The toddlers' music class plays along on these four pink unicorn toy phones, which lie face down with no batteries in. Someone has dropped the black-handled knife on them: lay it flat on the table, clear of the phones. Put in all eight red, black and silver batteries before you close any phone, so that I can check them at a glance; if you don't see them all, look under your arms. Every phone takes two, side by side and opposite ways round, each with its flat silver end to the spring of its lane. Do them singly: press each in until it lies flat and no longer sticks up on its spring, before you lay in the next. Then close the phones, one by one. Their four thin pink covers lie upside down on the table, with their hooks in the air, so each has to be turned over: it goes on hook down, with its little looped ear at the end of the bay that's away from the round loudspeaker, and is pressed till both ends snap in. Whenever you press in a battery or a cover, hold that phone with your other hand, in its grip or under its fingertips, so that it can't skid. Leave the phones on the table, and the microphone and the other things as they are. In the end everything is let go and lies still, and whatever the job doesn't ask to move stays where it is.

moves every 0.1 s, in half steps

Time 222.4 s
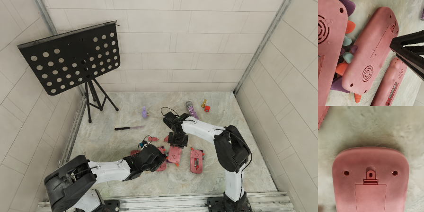C551 R533713353503600498598496480021 L516705335562563546551423538000

R496490505504500502540 L458418500501506463540
R496490505502502503540 L469424514501510453540
R496490505502502503533 L484430526506518442537
R496490505502500503513 L501422536517526433513
R496490505 L511408544528532427507
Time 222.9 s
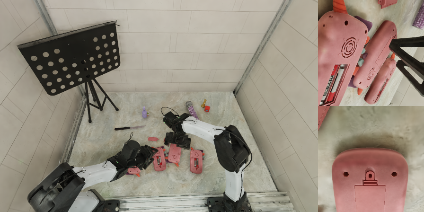C551 R533713353503600498598496480084 L503704337571557541537419546052

R495490503 L515400546538538428500
R497518502 L515388546549546430500
R498548501 L510382546558550433500
R499556498 L505380543567556439500
R503558493 L501378540575560446500
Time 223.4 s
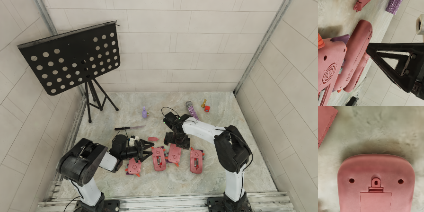C551 R532715354501600501598499480084 L499704347592527529514409540052

R504554495 L497376538582566453500
R503554493495500496500 L490388531582570460500
R506552491494500495500 L492408510568554472500
R508548487493500493500 L496428491554538482500
R510542486491500494500 L500440478541524489500
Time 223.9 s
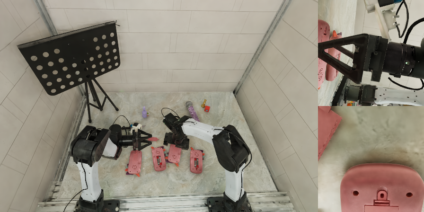C551 R532717355500600503598501480084 L498695354600505508503401516052

R510540486491500494500 L501448484536516492500
R510538486491500494474 L500452493534512493500
R510538486491500494474 L501456497533508494500
R510534486493500493486 L498458501530506494500
R507528485492500496500 L499460506525502495500
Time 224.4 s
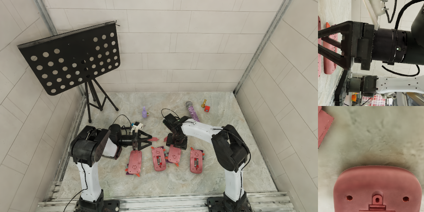C551 R532718355501600502598499480058 L498692352600502502502400507052

R505528487492500496500 L499470506519500496500
R505528487492500496500 L501482504511500498500
R505528487492500496500 L499494503
R505528487493500497500
R509522484493500497500 L501504502
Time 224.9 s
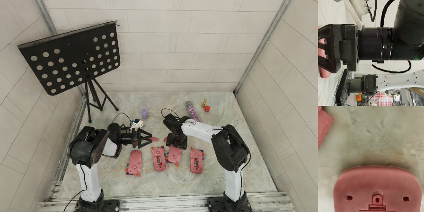C551 R532718355501600502598499480058 L498688352600500501500400499052

R512516482492498496500 L499506503
R512514472492492496500 L499506503
R512510465493484497500 L499506503
R508510455493474497500 L501504502
R509510445492466496500 L501504502
R501510441492462496500 L501504502
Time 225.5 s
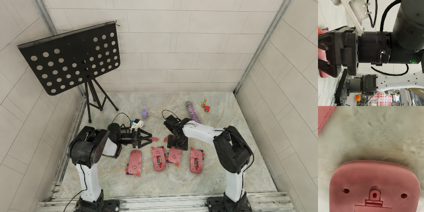C551 R533719353501600505599500489058 L498688352600500501500400499052

R498512438492462496500 L499504503
R500516440489466495500 L499504503
R501518441487472495500 L500504500
R504524446484480494500 L500506500
R502530447482484495500 L500506500
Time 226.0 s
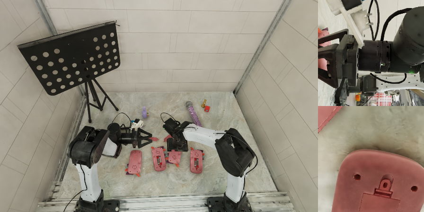C551 R532718351501600508600499502058 L498688353600500501500400499052

R504530449482488495500 L500506500
R504530449482488495500 L499506498
R504528449482488495500 L499504498
R504528449482488495500
R504528449481488494500
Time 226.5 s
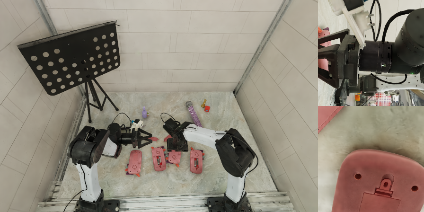C551 R532718351501600509600499503058 L498689353600500501500400500052

R504530449481490494500
R504528449479490495500
R504528449479490495500
R502494474491494497500
R502458499500500500500
R506458515489526498528
R506458533480550499528
R501468533484546501515
R508488509486532497500
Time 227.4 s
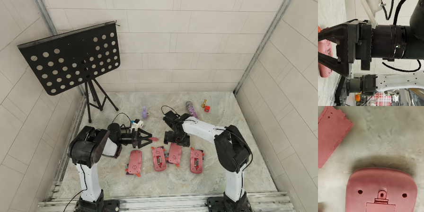C551 R533714357502600504599499486086 L498689353600500501500400500052

R508494480488516496500
R497490482492506498500
R493490490
R491490494
R491490497
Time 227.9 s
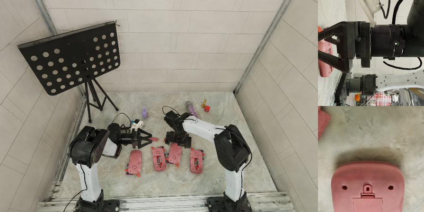C551 R534714355503600500598497482086 L498689352600500501500400501052

R493494497
R496498498
hold
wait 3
R498514501
R497528499
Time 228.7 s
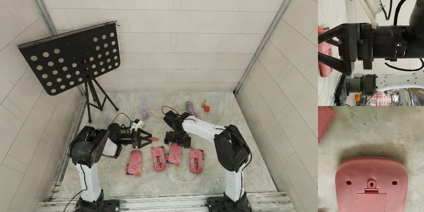C551 R533713355503600499598497482086 L498689352600500501500400501052

R499528498
R501524497
R502526496
R502532499
R502542496
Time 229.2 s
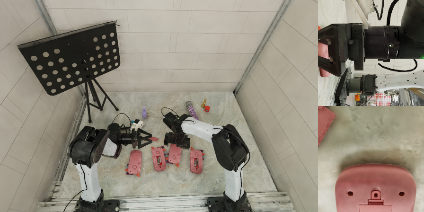C551 R533717355503600499598497482086 L498689352600500501500400501052

R503546498
R503534498
R502520499
R502510499
R502508499
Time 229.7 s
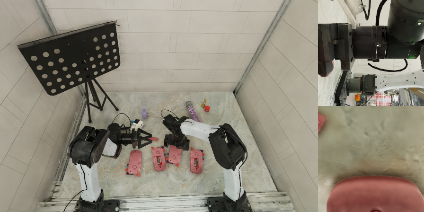C551 R533721355503600499598497482086 L498689352600500501500400501052

R503508498
R504508495
R502508496
R502504499
hold
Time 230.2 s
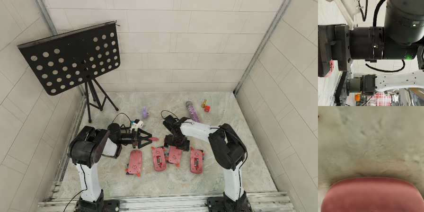C551 R533722354503600499598497482086 L498689352600500501500400501052

hold
hold
hold
R502500499500502500471
R502500499500502500471
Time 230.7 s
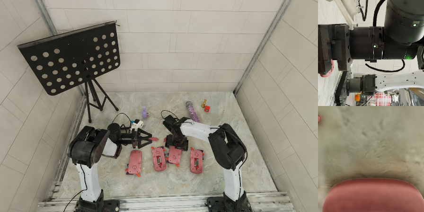C551 R533722354503600499598497482070 L498689352600500501500400501052

R502500499500500500484
R500500500501500502490
R502500499500500500490
R500500500500500500490
R503494498
R507488495
R508484487500492500490
R508482480500486500490
R504482471500476500490
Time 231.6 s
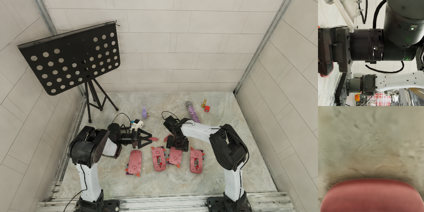C551 R534722353503600499599497484067 L498689352600500501500400501052

R496482466501466502490
R491484465501464502490
R488486469502464503490
R488488479502470503490
R490492485502474503490
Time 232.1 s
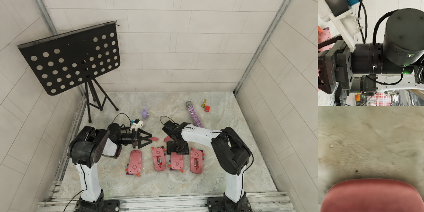C551 R533722346503600499600497501067 L498689352600500501500400500052

R493498493502482503490
R494502495501488502490
R497502495501490502490
R498502497500492500490
R499502496500494500490
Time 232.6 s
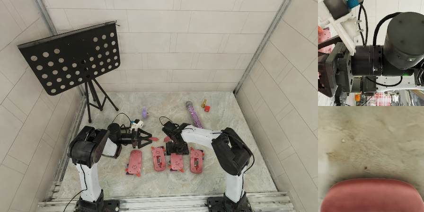C551 R533722346502600500600498505067 L498689352600500501500400500052

R499502496
R499502496
R499502496
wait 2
R499500496
R499498496
R499498496500494500514
R499498496500494500513
R498498497500496500510
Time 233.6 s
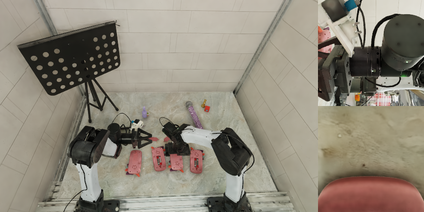C551 R533723345503600500600497507079 L498689352600500501500400500052

R495492503
R495492506
R495492506
R496462505
R496434505
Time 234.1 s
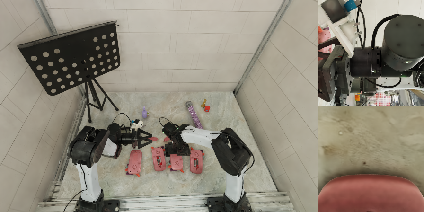C551 R533722345503600499600497508079 L498689352600500501500400500052

R496420505
R498418504
R501432502500506500500
R505446504498514497500
R501458516496530498468
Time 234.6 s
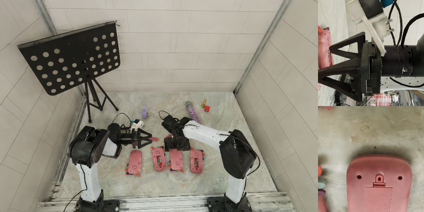C551 R531709347501600501600499506072 L498689352600500501500400501052

R498464528496544498468
R492480545496564498483 L503500501
R493500553495580496500 L506500501
R492516559491592494500 L510502500
R492520562492598496500 L513502501
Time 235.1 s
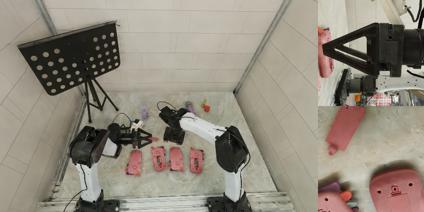C551 R526705357500600502595500469048 L498689353600500502500400501052

R489522566492596496500 L518502502
R491526564493590497500 L524502500
R492538562492574496500 L526500502
R495548557492558496500 L525498505
R502540535492538496500 L519494506
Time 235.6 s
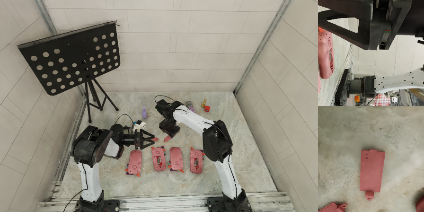C551 R522710371500600501573500431048 L502690352600501501501400502052

R509526513494524495500 L512492506
R513512501495514496500 L509492506
R510506500496510498500 L506492505
R508506502496508498500 L506492505
R508506502496508498500 L508492504
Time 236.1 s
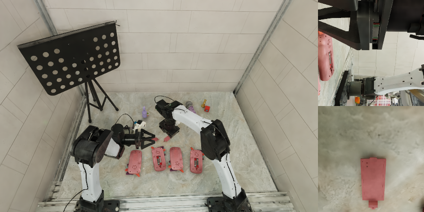C551 R522711372501600499568499427048 L502690353600501502501400501052

R509506503498506497500 L507494503
R508508502 L504496499
R507510500
R504508499
R502504499
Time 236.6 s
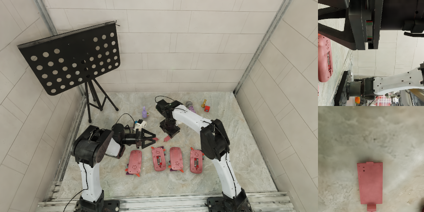C551 R523712372502600498567498425048 L503689353600500501500400501052

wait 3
R510518510499496498500
R521534520499494498500
R524548525500494500500
R523554526
R512546518503494501500
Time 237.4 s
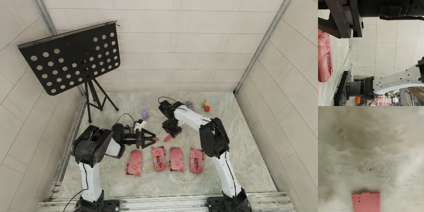C551 R527718374503600497566496425048 L503689353600500501500400501052

R502538513504494502500
R496528508504494502500
R498524504503494501500
R499522503
R500522500
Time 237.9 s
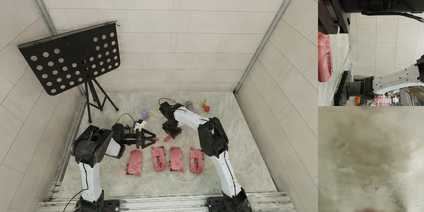C551 R527723376502600497567497426048 L503689353600500501500400501052

R502518499
R500514500
R500512500
R500510500
R502510499
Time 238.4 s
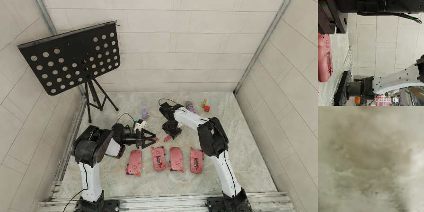C551 R527723376502600498567497426048 L503689353600500501500400501052

R502510499
R502508499
R500508500
R500508500
R497506499500500500468
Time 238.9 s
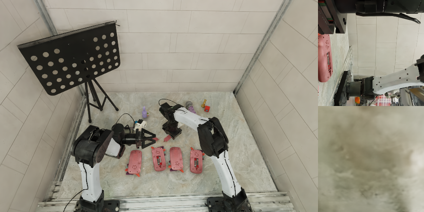C551 R527724376502600498568497427040 L503689353600500501500400501052

R496504501500500500468
R498502497500500500483
R499502496499500498493
R499472496499500498493
R499442496499500498493
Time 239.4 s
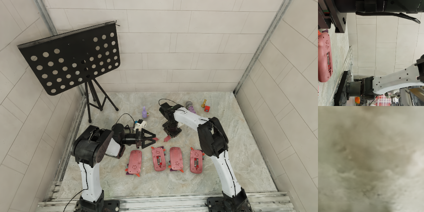C551 R527723376502600498568497427023 L503689353600500501500400501052

R494406492
R490380490
R488370479503502508490
R486364469504502512490
R481368462510506529490
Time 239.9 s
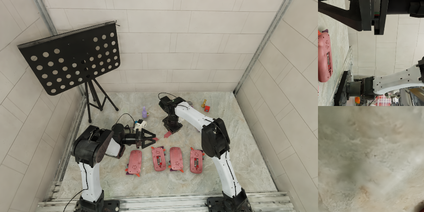C551 R526708375501600498568498427023 L503689353600500501500400501052

R472376463516508547490
R466402465524508571490
R457426476531506588490
R447444493540502604490
R437444512550496614490
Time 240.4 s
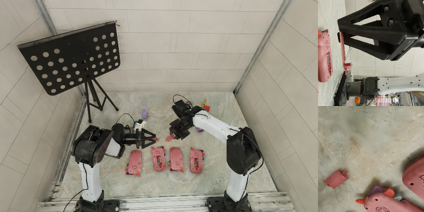C551 R528700363472596505561522424023 L503689353600500501500400501052

R425436522559486617490
R421420526569476618490
R421406526577466615490
R424394521583458610490
R433384512590446606490
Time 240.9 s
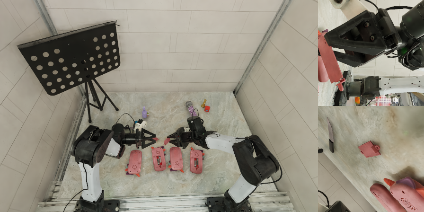C551 R522704361425563520539567437023 L503689353600500501500400501052

R440390500595438599490
R450404484600428592490
R458408468607420584490
R469408466593434567490
R481410465578448550490
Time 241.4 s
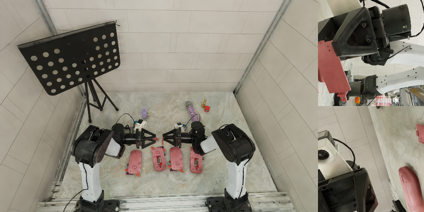C551 R514701361402517509514596475023 L503689353600500501500400501052

R490412471563464534490
R494416480548476523490
R496432488536484517490
R497448492525490512490
R498456494521492510490
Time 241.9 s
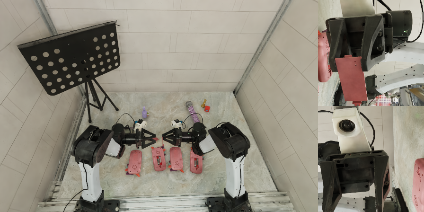C551 R513694359400506500506600492023 L503689353600500501500400501052

R501462497517494507490
R499468498513496505490
R500476500508498504490
R500486500
hold
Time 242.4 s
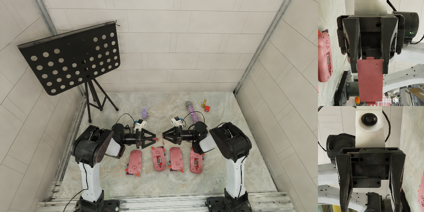C551 R512689358400502498502600500023 L503689353600500501500400501052

hold
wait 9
L509502499
L518502495
L528502491
L532502493
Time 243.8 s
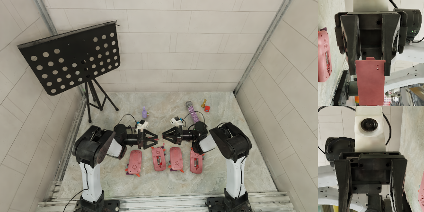C551 R512689358400503498503600499023 L506689351600500500500400501052

L529502497498498501500
L529502500
L532502504
L536502507
L527500511
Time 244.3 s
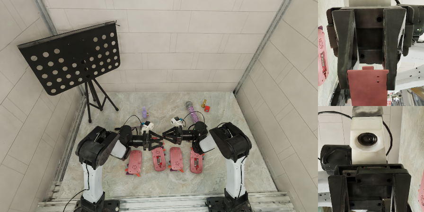C551 R512689358400503498503600499023 L512689350600501499501400500052

L512504511
L501508512496494501500
L500508510
L498508508
L499506506
